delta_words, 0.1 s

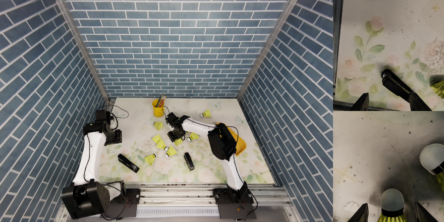R 63 858 476, -10 98 16, 84 -1 54, 56. L -288 694 368, -5 95 30, 99 0 17, 52. Camera 883, 0 77 64, 100 0 0

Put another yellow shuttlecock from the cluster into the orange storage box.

R right 1 down 11 away 3 tipaway 1 tipleft 1 open 1 L tipaway 0 open 1
